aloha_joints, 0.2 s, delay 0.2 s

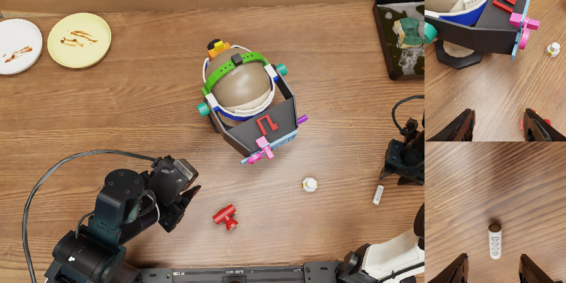R joints -29 102 67 -71 0 0, 216 -370 60, -23 12 -97, -47 -88 0, 39. L joints -28 37 40 -41 16 10, 187 95 219, 53 -60 -59, -73 -68 3, 38. Camera 36 34 888, 33 1 -94, -3 -100 -3
[-0.484, 0.653, 0.702, -0.716, 0.275, 0.171, 0.41, -0.501, 1.784, 1.169, -1.245, -0.008, -0.001, 0.41]

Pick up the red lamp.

[-0.625, 0.558, 0.480, -0.628, 0.182, 0.147, 0.40, -0.501, 1.784, 1.169, -1.245, -0.008, -0.001, 0.40]
